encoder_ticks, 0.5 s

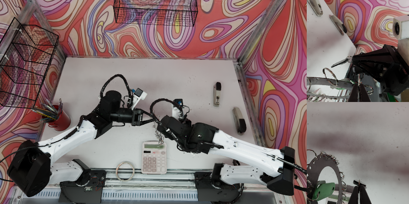R joints 67 68 60 -50 35 51, 202 -88 210, 69 16 -70, 12 -99 -11, 2. L joints -36 73 41 12 51 -42, 205 -8 230, 1 -98 -22, -52 -19 84, 1. Camera -123 -5 932, 50 0 -87, 1 -100 1
2808,2820,2730,1480,2449,2632,2,1643,2877,2513,2180,2633,1575,1

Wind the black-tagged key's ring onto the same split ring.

2842,2860,2788,1482,2534,2734,0,1603,2926,2535,2222,2584,1509,0
